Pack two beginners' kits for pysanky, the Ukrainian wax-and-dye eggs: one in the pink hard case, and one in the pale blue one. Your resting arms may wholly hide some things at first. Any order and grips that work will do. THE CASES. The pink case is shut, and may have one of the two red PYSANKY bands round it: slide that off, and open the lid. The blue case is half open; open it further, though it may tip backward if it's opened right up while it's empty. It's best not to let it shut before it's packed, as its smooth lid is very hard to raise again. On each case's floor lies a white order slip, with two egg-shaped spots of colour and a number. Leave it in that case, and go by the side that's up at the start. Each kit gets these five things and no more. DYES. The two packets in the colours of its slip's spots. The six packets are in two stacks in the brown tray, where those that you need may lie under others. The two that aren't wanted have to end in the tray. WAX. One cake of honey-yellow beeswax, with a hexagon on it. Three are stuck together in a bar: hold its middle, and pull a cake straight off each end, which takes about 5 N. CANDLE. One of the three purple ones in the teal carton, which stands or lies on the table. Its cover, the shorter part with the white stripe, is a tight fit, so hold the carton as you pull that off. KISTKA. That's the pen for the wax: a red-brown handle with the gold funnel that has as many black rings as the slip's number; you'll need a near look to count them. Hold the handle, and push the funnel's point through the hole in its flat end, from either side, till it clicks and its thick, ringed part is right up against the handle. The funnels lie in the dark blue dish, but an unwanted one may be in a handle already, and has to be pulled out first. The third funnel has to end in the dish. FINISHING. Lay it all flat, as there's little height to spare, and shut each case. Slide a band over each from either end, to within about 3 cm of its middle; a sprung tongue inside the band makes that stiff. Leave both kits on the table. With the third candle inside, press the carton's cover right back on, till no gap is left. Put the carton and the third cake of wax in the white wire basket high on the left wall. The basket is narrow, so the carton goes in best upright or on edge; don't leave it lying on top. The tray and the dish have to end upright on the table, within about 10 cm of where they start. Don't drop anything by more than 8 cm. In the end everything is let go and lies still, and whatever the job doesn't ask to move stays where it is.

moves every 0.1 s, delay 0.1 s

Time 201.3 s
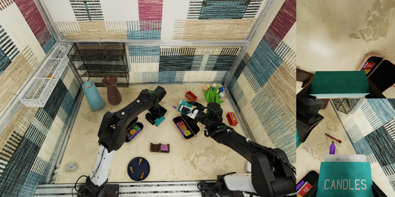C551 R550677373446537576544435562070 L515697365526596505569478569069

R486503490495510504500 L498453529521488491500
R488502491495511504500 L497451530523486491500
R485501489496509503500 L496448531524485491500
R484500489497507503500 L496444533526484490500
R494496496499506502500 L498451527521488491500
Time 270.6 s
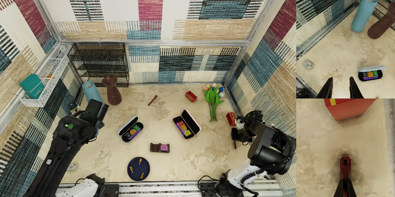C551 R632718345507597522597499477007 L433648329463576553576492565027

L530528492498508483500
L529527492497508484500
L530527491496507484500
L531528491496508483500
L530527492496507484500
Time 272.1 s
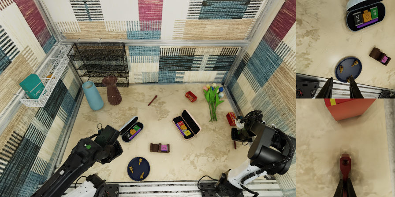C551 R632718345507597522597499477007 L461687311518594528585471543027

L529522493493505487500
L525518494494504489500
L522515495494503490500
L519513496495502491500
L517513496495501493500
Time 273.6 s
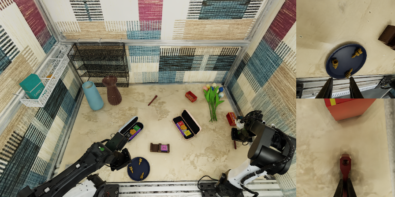C551 R632718345507597522597499477007 L473703304534594507585466540027

L504500501
L503500501
L503500500
L503500500
L503500500
hold
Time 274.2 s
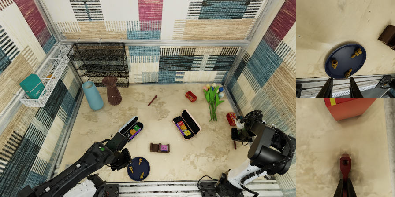C551 R632718345507597522597499477007 L473703304535593507585465540027

hold
hold
hold
hold
L499503499498500501500
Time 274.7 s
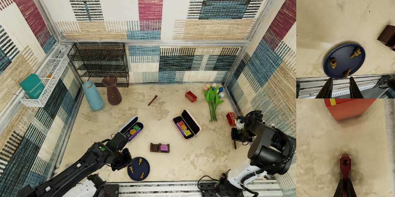C551 R632718345507597522597499477007 L474703304536593507584465541027

L500505499497500502500
L500511498493500505500
L500515498490501508500
L501518498488501510500
L503515500488501509500
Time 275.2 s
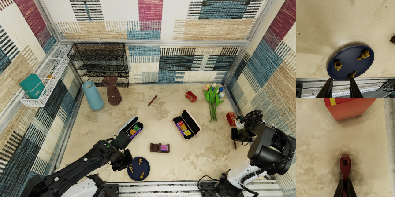C551 R632718345507597522597499477007 L473708302528596497587476544027

L504507503493501506500
L504505504494501505500
L504504503495501505500
L503505502494501505500
L502503502496500504500
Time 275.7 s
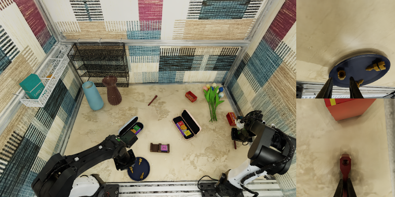C551 R632718345507597522597499477007 L474714302518597485589490544027

L501503502496500504500
L501503502496500504500
L501502502496501504500
L501501501497501503500
L501503501497501503500
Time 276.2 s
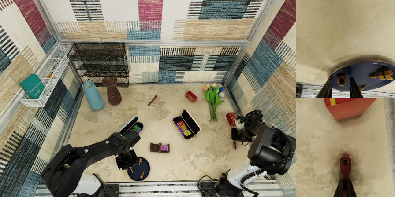C551 R632718345507597522597499477007 L474716302513597478590497545027

L501502501
L501502501
hold
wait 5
L500502501500501501492
L500502501500500501492
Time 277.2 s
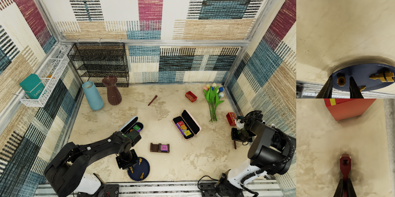C551 R632718345507597522597499477007 L474716302512596476590500544025

L500502501500501501485
L498501499499500501487
L497500498499500501490
L497500498499500501491
L497500498499500501495
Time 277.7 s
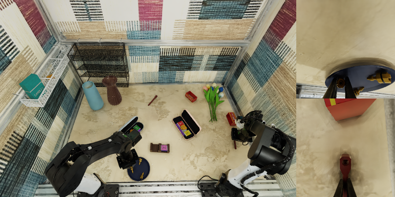C551 R632718345507597522597499477007 L475717303513597477590499544013

L498500498499500501495
R497496497499499502493 L498500498499500501495
R494493493497499503493 L498500498
R491481495499497504493 L498500498
R489469499502496505493 L498500498
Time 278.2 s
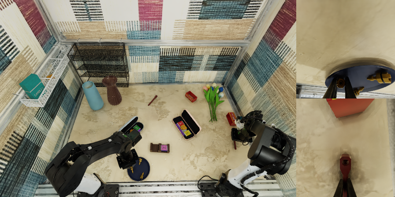C551 R631718344505598520597500477007 L475717303513597477590499544013

R487456504508494505493 L498500498
R484449508512492505493 L498500499
R484454506512491505493
R474462505513490507493
R465468504514488509493
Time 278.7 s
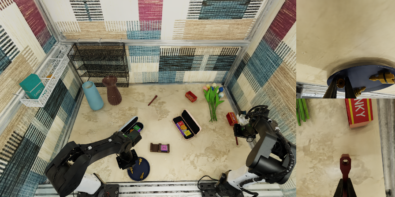C551 R628704346500596529598505483007 L474717302512596476590500544013

R465474503513489508493
R459479502514488509493
R452485502514487510493
R456489502512488509493
R455487505514488508493
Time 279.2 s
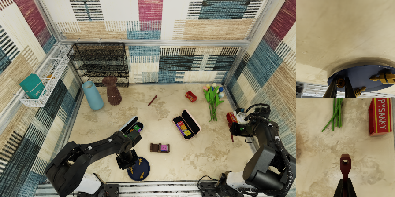C551 R616696347488590542599515495007 L474717302511596476590500544013

R455485507516488508493
R457487506515489508493
R456485507516490509493
R455485509517490509493
R458486508516491509493
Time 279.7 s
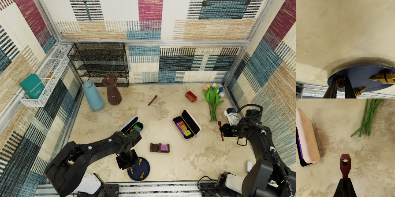C551 R601692348475582552597522511007 L474717302511596476590500544013

R457484508516490509493
R456482509517490509493
R458483508516490509493
R457482508517490509493
R457481508518490510493
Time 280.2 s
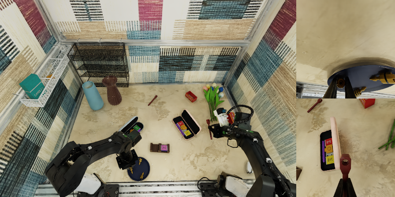C551 R584690350462571560592527527007 L474717302511596476590500544013

R458482507517490509493
R457480507518490509493 L499496498499500501490
R456478507518490510493 L496492495498500502490
R461480506517491509493 L495491493497500502490
R461478506518491509493 L499480496498499500490
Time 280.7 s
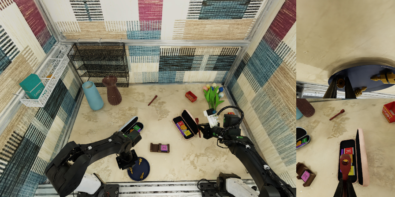C551 R568687350448558563585530544007 L474717301511596475590502544013

R459477506519490510493 L504470500499499497490
R467478505516492508493 L505471503500499496490
R468478506516493508493 L506469509500494492490
R466479506517493509493 L505467515499490490490
R472485504514494507493 L505472514499491491490
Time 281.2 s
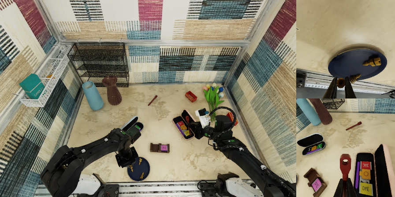C551 R553683351435543563576530558007 L475709303515596477588498547013

R472485504514494508493 L508472520499490488490
R470480505516494508493 L508473523498488487490
R473482503514495507493 L507477520498489489490
R472481502514494508493 L510476524499489487490
R471479503516494509493 L510477527498488486490
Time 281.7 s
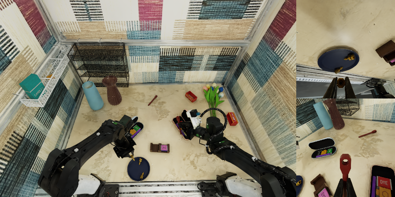C551 R541682351426533559567528568007 L477700313531593482578486561013

R476482502514495508493 L508481524498489488490
R474482501514494508493 L510478528498488487490
R471478501516494509493 L512476530498487486490
R475480500514494508493 L510478527499488487490
R472478500515494509493 L511477530499486487490
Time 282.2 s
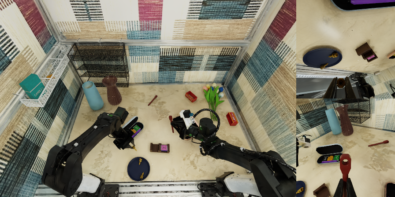C551 R530681351419523554559525577007 L479694324545588487566477572013

R470474501517493510493 L512475533499485485490
R472475501515494509493 L511477531499487487490
R471474502515494510493 L510475535500486486490
R469470503516493511493 L511473537500486485490
R472474502515494510493 L510475533500487487490
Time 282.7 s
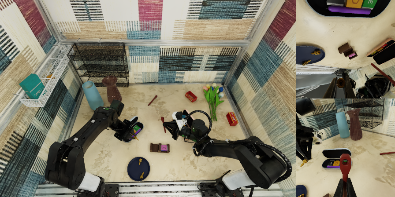C551 R519681351413514548550521584007 L481688334557582494550471582013

R473476501514494509493 L510472536501488487490
R474476499514493509493 L510470538500488486490
R479476500512495508493 L508474533500490488490
R482479499511495508493 L508474533501490488490
R484480498510495507493 L509474532501491489490
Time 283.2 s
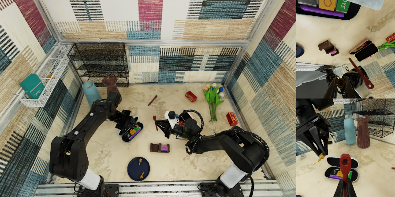C551 R509679352410505542543516589007 L483681346566575503534466588013

R487483498509496506493 L508477527501493491490
R489484497508496505493 L509477527502493491490
R492485496508497505493 L509479524501493492490
R494486497507497505493 L508482520501494493490
R495487497506498504493 L513482516501496493490
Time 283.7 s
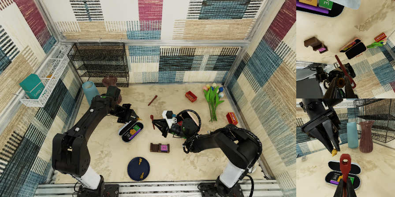C551 R505678353408501540539514591007 L485675355570571509524464590013

R497487497506498504493 L516484510501497494490
R497486497506498504493 L516485508501498494490
R497487497505498503493 L517486505502499495490
R497488497505498503493 L515487504502500496490
R497490497504499503493 L515487503503500496490
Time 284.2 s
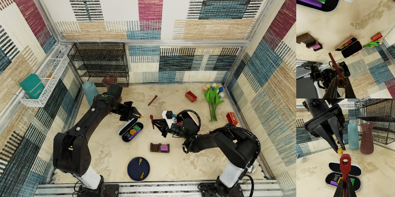C551 R505677353408499539538513591007 L488673356571570511520465591013

R499492498503499502493 L514486502503500496490
R500496499 L511487503503500497490
L510487503504500497490
L510487503504500497490
L508487503504500497490
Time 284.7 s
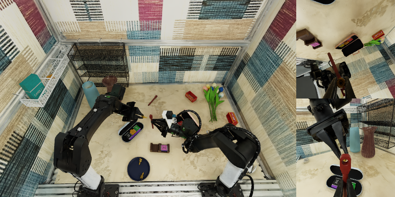C551 R504675352407496537537511592007 L491673355572569510521466592013

L506487503504500497490
L504488504504500498490
L504488504504500498490
L504488504504500497490
L504487504504500497490
L504488504504500497490
L504489503503500498490
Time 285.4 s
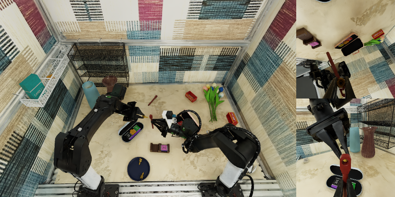C551 R504675352407496537537511592007 L492672355572569510521465591013

L503491501503500498490
L502493500
L500497499
hold
L500502499
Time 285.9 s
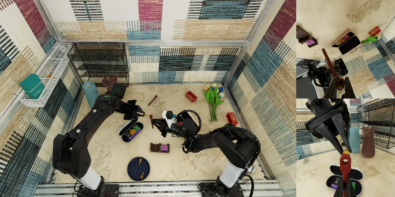C551 R504675352407496537537511592007 L493669356573567513520461590013

L500502499
L500503499
L500503499
L500503500
L500503499
L499503499
L499503499
L500503499
L500502500
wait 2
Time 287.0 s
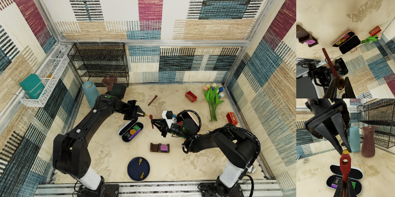C551 R504675352407496537537511592007 L493669356573567513520461590013

hold
L501500499
L502500498500501500490
L505500497
L507499497500502500490
L507499497
L505499499500502500490
L503499500
L502499501
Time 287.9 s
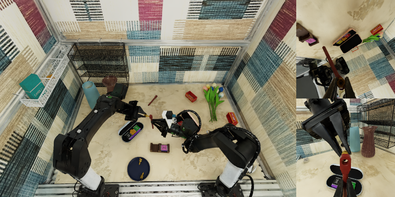C551 R504675352407496537537511592007 L495669355574567511521461590012

L502499500
L502499500
L502499501
L502499501
hold
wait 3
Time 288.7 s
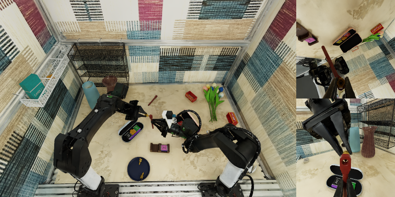C551 R504675352407496537537511592007 L496669355574567511522461590012

hold
L500500499
hold
L499500499
L499500498
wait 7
L501499498
L502499497501501500490
L504498497
L507497496501502500490
L510497495501503500490
L512496495501504500490
L511497496501504500490
L510496497501503500490
R500498501 L511497497501503500490
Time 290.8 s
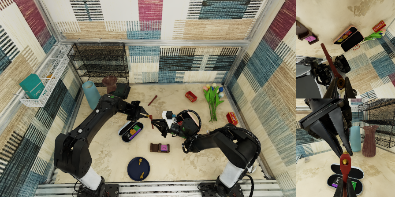C551 R504675351407497536536511593007 L498669354574566509524461589012

R500499502 L509497498
R500499502 L509497498500503500490
R500499502 L511497498500503499490
R500499501 L511498497500503499490
L510499497499503499490
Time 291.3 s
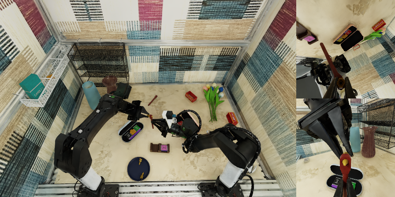C551 R504675352407496537536511593007 L499668354574567510525459588012

L510499496499503499490
L510499496499503499490
L510499496499503499490
L509499496499503499490
L509499496498503498490
L508500495498503498490
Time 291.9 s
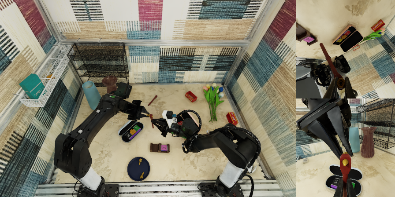C551 R504675352408496538537511592007 L499668354573567511525458587012

R499502498 L508501495497503498490
R499502498 L508501495497503498490
R499502498 L504501498499502499490
R499502498 L499501500500500500490
R499502498 L500501500500500500514
R499502498 L500501500499500500514
R499502498 L500501499499500500512
R499502498 L495501502
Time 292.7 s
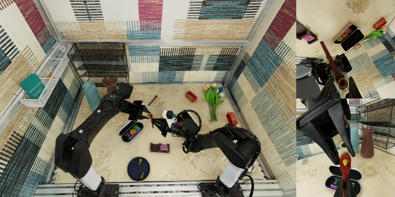C551 R504674352408495538538511592007 L501667353574567509527459587025

R499502498 L491500502499499501500
R499502499 L488498500
L482492500
L478486501
R501501502 L475482503
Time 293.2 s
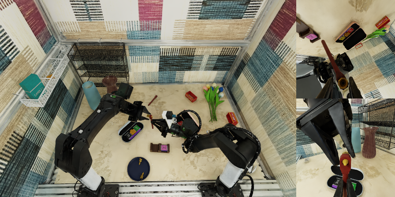C551 R504674351407496536536511593007 L500667351574567506529460587025

R501501503 L476482504502497501500
R501501502 L480486504503497501500
R501501502 L484489504503497500500
R503510504498503495493 L487490505503497500500
R506518506496506490493 L489489506504497500500
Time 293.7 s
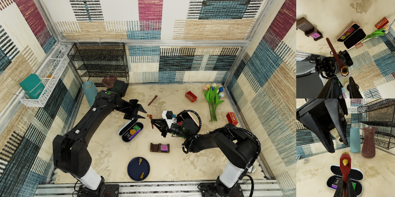C551 R504675352407496537536511592007 L495664351573568505529462588025

R510520506495509486493 L490489507504497500500
R514516505496511483493 L490490507504497500500
R518512504497512482493 L490491507504496500500
R521516503496513480493 L490492507504496500500
R521522502495513478493 L492492506504497500500
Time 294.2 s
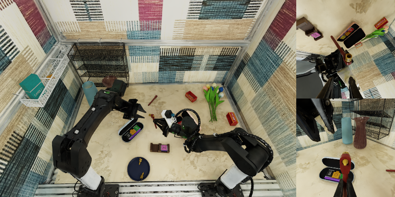C551 R508678355413512548549508587007 L494663351574567506528461588025

R521525501494513477493 L495494505503498500500
R521523501495514476493 L498497504
R521518502495514476493 L499500503
R522514503496514477493 L499501502
R523512503496514477493 L499501502
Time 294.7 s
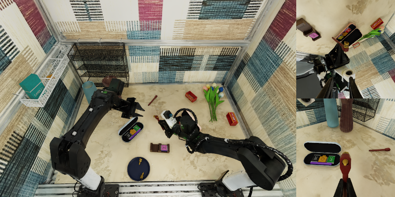C551 R516685356429536561565499576007 L493661352574567509526459587025

R524514502496514477493 L499501502
R524514501496514477493 L499501501
R524512501496514478493
R524511501497515478493
R524509502497515478493
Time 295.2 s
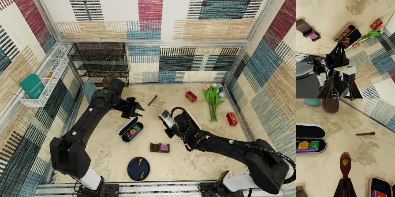C551 R523689358453556568574484565007 L492661353574567510526459587025

R524511502496515478493
R525514502495515477493
R526518501494515477493
R527519499494516477493
R527518499494516477493
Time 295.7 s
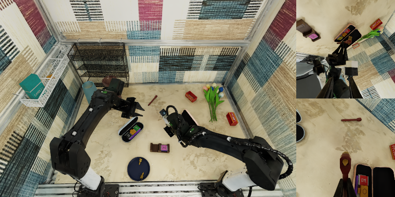C551 R530691360481567572578466553007 L492661353574567510526459587025

R527516499494516477493
R527515498495516477493
R528514497495516477493
R528514497495516476493
R528513497495516476493
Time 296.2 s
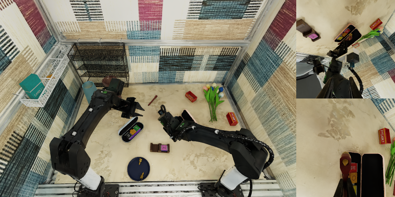C551 R537696361512572568575449542007 L492661353574567510526458587025

R529512496495516476493
R529511496495516476493
R529510496496515476493
R526513500496514477493
R525515502497513478493
